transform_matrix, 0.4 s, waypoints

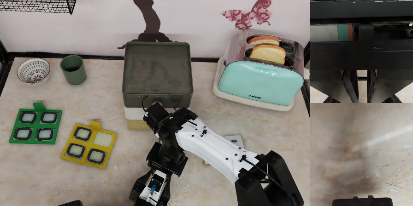R 273 -29 59, -21 19 -96, -44 -89 -8, 13. L 263 -25 65, 88 -40 -23, -44 -89 -11, 49. Camera 5 0 867, 54 -1 -84, 1 -100 2
right matrix: 0.873 -0.441 -0.210 0.273 -0.406 -0.894 0.192 -0.029 -0.272 -0.083 -0.959 0.059; gripper: 0.013
left matrix: 0.165 -0.437 0.884 0.263 -0.197 -0.893 -0.404 -0.025 0.966 -0.108 -0.234 0.065; gripper: 0.049

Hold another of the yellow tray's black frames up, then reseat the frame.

right matrix: 0.881 -0.432 -0.192 0.282 -0.402 -0.899 0.175 -0.033 -0.248 -0.077 -0.966 0.037; gripper: 0.000
left matrix: 0.148 -0.435 0.888 0.261 -0.157 -0.897 -0.413 -0.025 0.976 -0.078 -0.201 0.083; gripper: 0.034
